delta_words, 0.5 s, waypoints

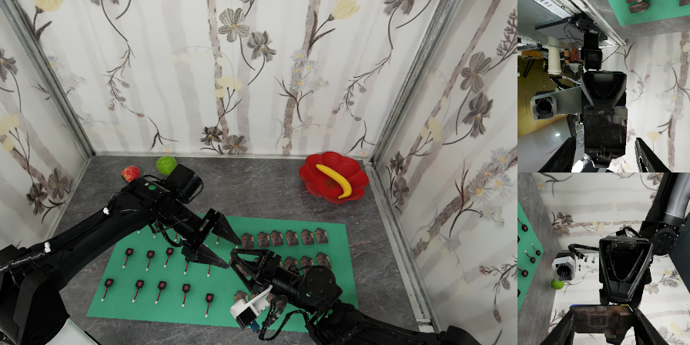R -26 618 296, -90 -10 43, 9 -99 -4, 51. L -42 603 306, 85 33 -41, 43 3 90, 57. Camera 874, 3 74 67, 100 -4 0

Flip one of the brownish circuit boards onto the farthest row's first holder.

R close 11 L tipaway 0 close 33
